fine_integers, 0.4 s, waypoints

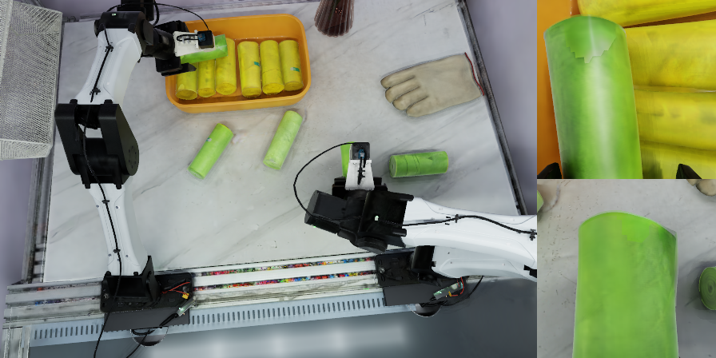R 180 -161 117, 67 -15 -72, -12 -99 10, 40. L 540 177 93, 31 -44 -84, -94 1 -35, 67. Camera -45 31 909, 30 -2 -95, -9 -100 -1
18040,-16132,11742,27918,-1049,10998,4021,53980,17733,9252,19900,-21786,8600,6656

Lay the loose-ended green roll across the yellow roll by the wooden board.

22594,-14945,15334,27702,4036,11140,0,51353,17404,16150,21006,-21012,10233,7764
